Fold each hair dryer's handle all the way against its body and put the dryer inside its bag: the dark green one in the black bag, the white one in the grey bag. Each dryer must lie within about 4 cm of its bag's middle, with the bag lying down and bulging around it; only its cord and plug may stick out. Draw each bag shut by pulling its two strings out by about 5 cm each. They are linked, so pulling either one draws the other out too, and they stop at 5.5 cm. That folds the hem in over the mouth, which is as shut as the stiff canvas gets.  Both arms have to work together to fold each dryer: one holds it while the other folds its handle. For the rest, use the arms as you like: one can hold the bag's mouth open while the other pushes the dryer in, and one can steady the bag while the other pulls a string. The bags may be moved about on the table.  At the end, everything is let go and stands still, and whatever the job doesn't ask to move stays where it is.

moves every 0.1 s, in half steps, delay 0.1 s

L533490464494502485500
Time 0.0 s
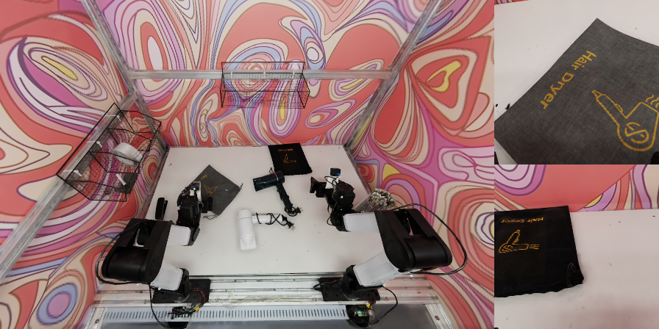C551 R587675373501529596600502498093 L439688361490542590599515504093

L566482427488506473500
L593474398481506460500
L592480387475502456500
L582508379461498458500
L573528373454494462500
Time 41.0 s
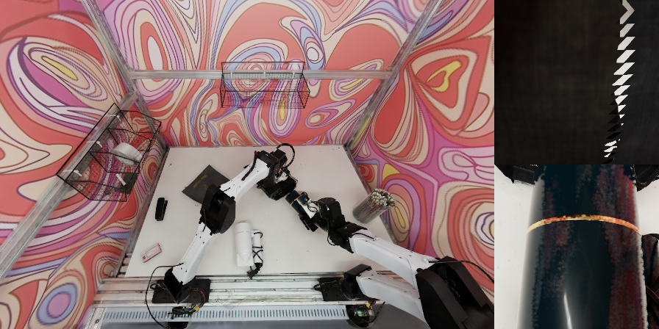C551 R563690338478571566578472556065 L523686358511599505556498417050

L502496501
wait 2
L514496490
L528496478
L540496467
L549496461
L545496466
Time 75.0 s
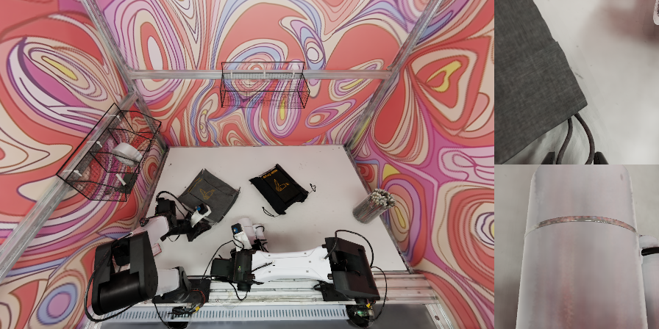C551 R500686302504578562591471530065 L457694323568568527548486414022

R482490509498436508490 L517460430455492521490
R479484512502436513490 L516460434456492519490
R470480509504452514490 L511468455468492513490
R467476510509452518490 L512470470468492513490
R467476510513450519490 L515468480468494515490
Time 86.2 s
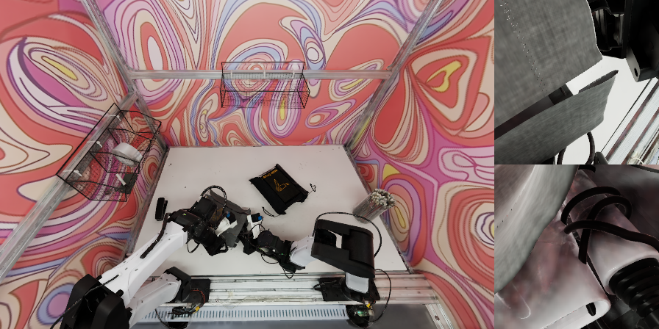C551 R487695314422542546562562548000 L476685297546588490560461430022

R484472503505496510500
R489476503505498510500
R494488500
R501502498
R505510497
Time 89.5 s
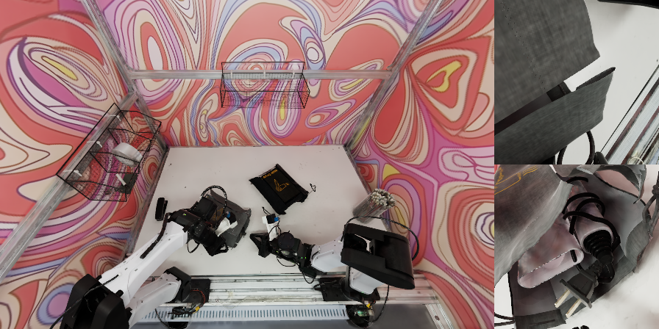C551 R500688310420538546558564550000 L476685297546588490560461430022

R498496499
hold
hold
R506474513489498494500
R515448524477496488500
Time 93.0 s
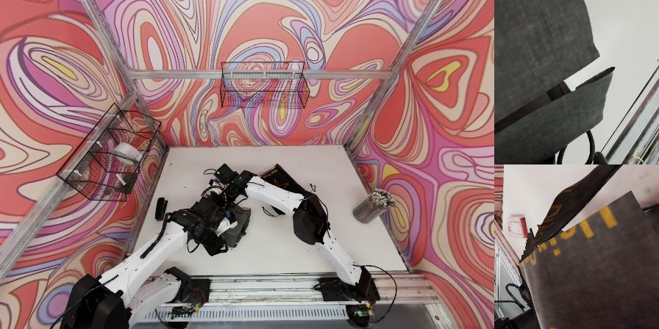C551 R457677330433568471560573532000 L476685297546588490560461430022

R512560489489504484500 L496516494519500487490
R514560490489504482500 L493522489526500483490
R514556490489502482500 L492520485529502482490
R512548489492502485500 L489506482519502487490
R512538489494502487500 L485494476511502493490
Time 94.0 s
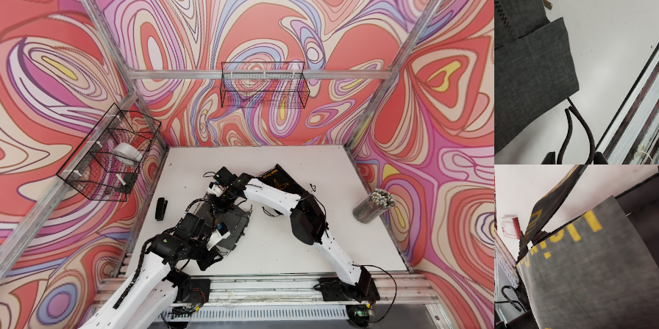C551 R457681329434568469561573530000 L472684290553585505557469424022

R513526500497502491500 L489480477
R513524500497502491500 L490482480
R513524500497502491500 L490482480
R513524500499502491500 L492486485
R513524500499502491500 L492486485
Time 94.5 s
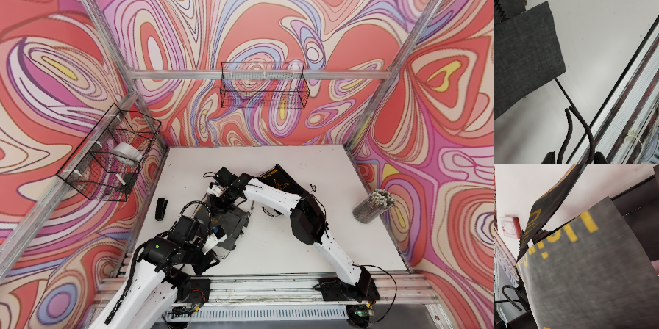C551 R457681329434568469561573529000 L470681287553585505556469423022

R513524500499502491500 L492486485
R513524500499502491500 L493484483
R513524500499502489500 L494488485
R513522500499502489500 L497490491
R515522501499502489500 L498492493
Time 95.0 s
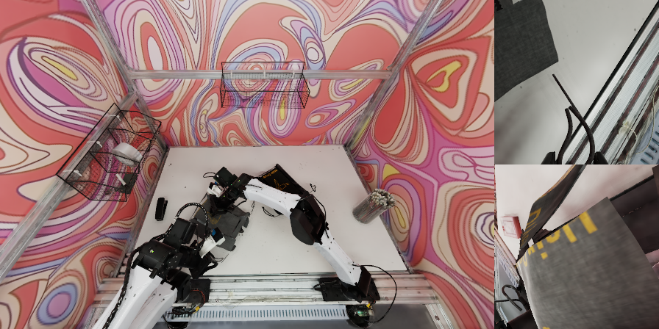C551 R457681329434568469561573529000 L468680284553585505556469423022

R514522502499502491500 L500492494
R514522502499502489500 L499492496
R514522502499502491500 L499494496
R514522502499502491500 L501494496
R512522502499502491500 L501494496
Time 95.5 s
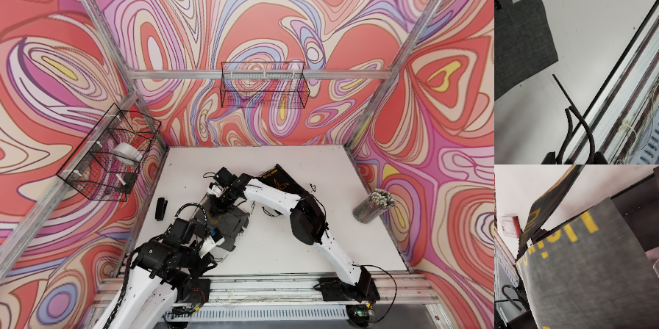C551 R457681329434568469561573529000 L468679284553585505556470423022

R512522502499502491500 L503494499
R512522502499502491500 L503496499
R513522504499502489500 L504496501
R514522502499502489500 L504498501
R511522504499502491500 L504498501499498497530
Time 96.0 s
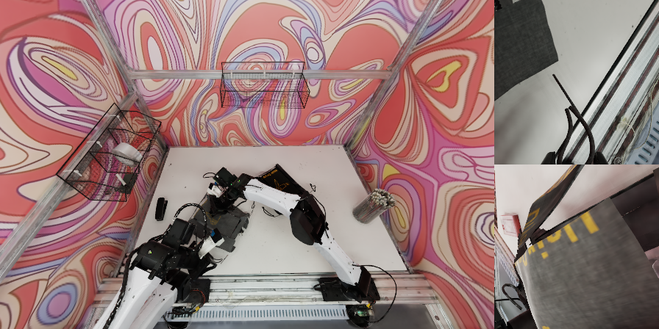C551 R457681328434568468561573529000 L468679284553585505556469423022

R513522504499502491500 L504498501499498497530
R511522504501502492500 L504498501499500497525
R510516503500502494500 L501508496
R510516503500502494500 L501512496
R509518505500502494500 L499512496
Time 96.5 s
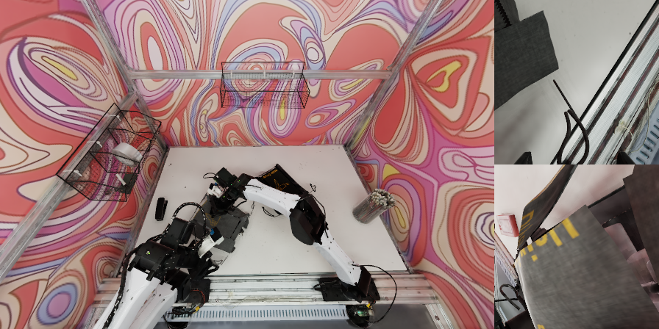C551 R457682328435569468562573529000 L468677284554584506556469423051

R510516503500502494500 L499512496
R516488508500502494500 L485488495
R522460509500502494500 L470464494
R528432511500502494500 L467436498
R525406513 L476418496503510499500
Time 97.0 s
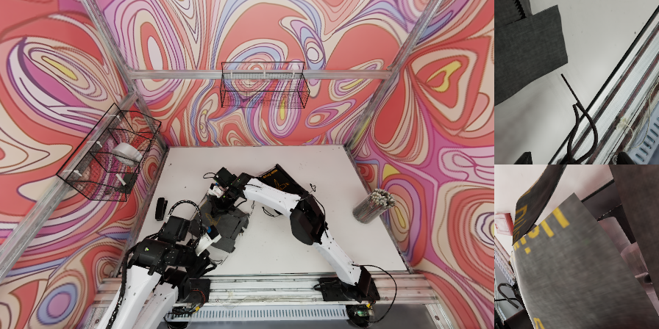C551 R458681328436570468564571528000 L466677285553584506559468426051

R525380514504498506500 L507420498500514500500
R521358513506496515500 L530426506498512499500
R533348496507496517500 L529450501496510501500
R549352478507494517500 L511474504
R540378475505494518500 L499492504497492503500
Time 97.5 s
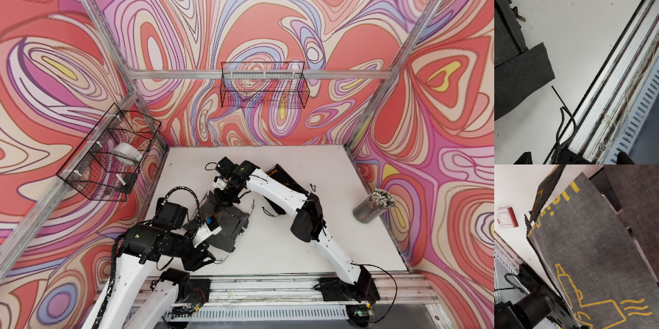C551 R465671330442575468571565525000 L467662287555583504553469421051

R517376487511494525500 L497494501
R496382501515496530500 L496494501
R488398504515496530500 L496494501
R485400506515496530500 L496494501
R485400506515496530500 L496496499
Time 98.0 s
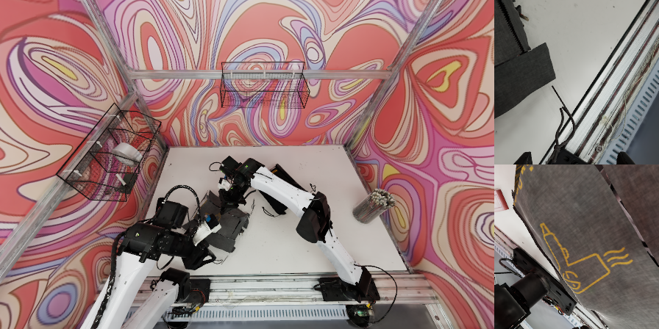C551 R471668326447577465575562523000 L467661288555584504556467424051

R486404504513496530500 L498498499
R488418504510496527500
R489442503506496519500
R492474499503498511500
R497500497
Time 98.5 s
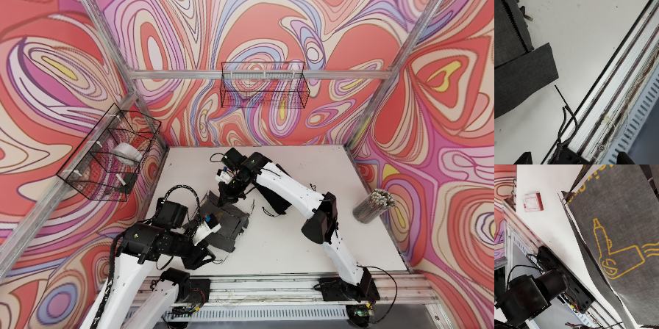C551 R470655327438572469566569528000 L467661288554584505556469424051

R501514496
R501514498
R501510498
R501510498
R501508498
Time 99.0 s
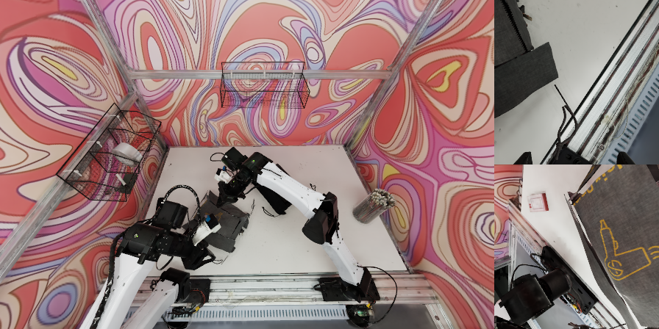C551 R469654327436571469564571529000 L467661288554584505556469424051

R501506498
hold
hold
hold
hold
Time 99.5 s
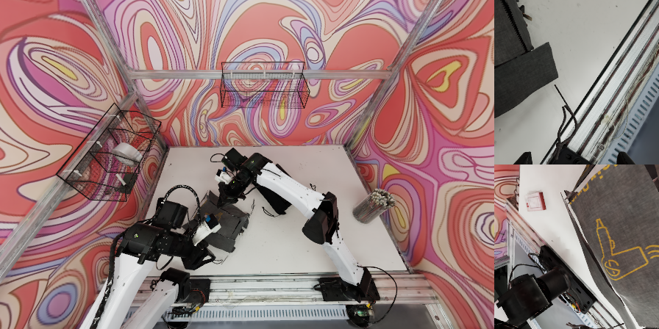C551 R469656327437571468565570528000 L467661288554584505556469424051

hold
R499500502501500498540
R499500502501500498540
R499500502501500498540
R501504503501500498535
R502510501499500497527
R502510501499500497510
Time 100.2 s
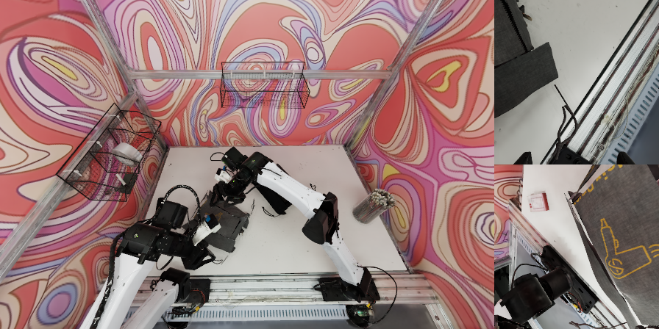C551 R469654327436571469565571529068 L467661288554584505556469424051

R500510500
R500510500
R499510502
R499510502
R499508502
R499508502
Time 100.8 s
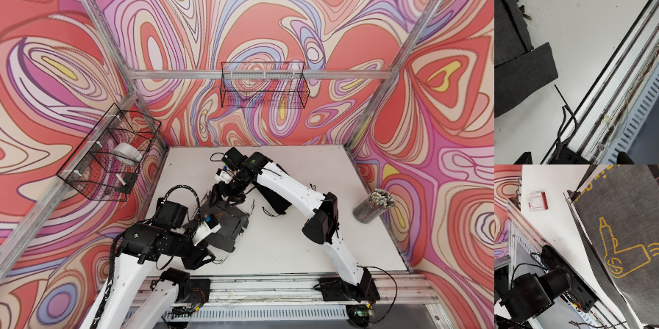C551 R470654327437571469565570528073 L467661288554584505556469424051

R499506502
R499504502
hold
hold
hold
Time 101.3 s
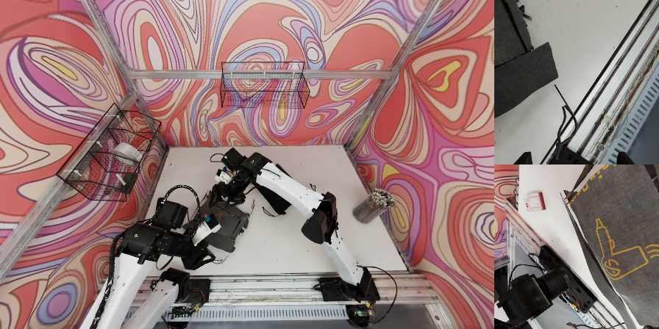C551 R469656327437571468566570528073 L467661288554584505556469424051

hold
hold
hold
hold
hold
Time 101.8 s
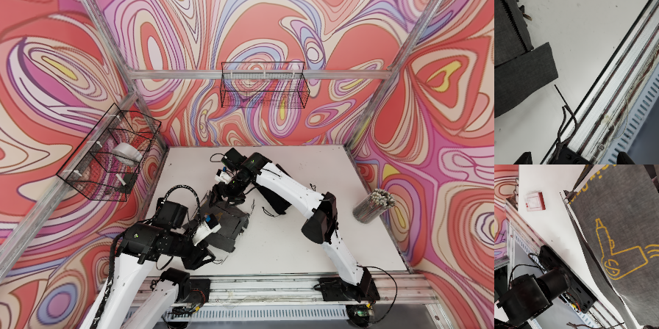C551 R469656327437571468566570528073 L467661288554584505556469424051

hold
hold
hold
hold
hold
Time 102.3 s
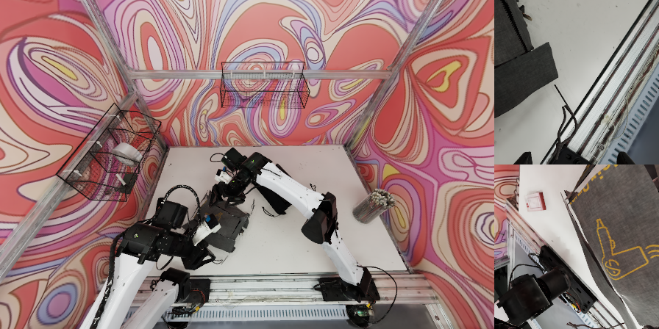C551 R469655327437571468565570528073 L467661288554584505556469424051

done
